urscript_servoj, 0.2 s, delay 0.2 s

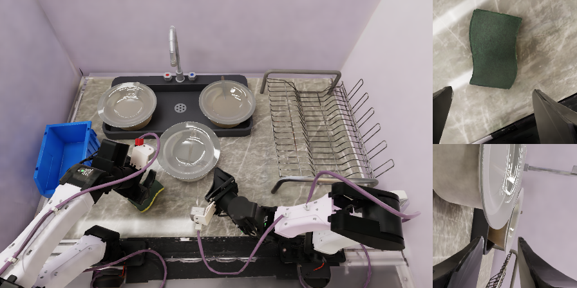R joints 75 85 19 47 33 -79, 203 -13 128, 74 62 -25, 19 16 97, 39. L joints -19 53 40 -51 6 11, 177 231 110, 40 -24 -88, -52 -85 0, 83. Camera -121 9 860, 51 -3 -86, -2 -100 2
servoj([1.3054, 1.4897, 0.3370, 0.8146, 0.5788, -1.3814]) # right
rq_move(136) # right
servoj([-0.3298, 0.9191, 0.6908, -0.8876, 0.1063, 0.1872]) # left
rq_move(0) # left

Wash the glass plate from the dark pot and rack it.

servoj([1.2589, 1.6871, 0.3618, 1.0029, 0.5364, -1.4111]) # right
rq_move(139) # right
servoj([-0.3367, 0.9579, 0.5636, -0.7183, 0.0966, 0.1731]) # left
